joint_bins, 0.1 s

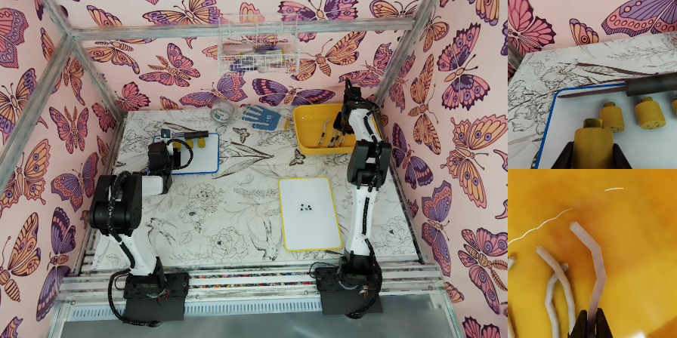R joints -8 146 130 -49 10 19, 584 -414 42, 38 -23 -90, -49 -87 2, 7. L joints -4 107 47 33 -9 9, 485 305 85, 89 11 -45, 2 -98 -20, 31. Camera -150 -9 974, 51 -1 -86, -4 -100 -1

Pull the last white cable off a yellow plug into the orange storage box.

128 128 127 129 128 128 0 132 133 134 125 132 124 0
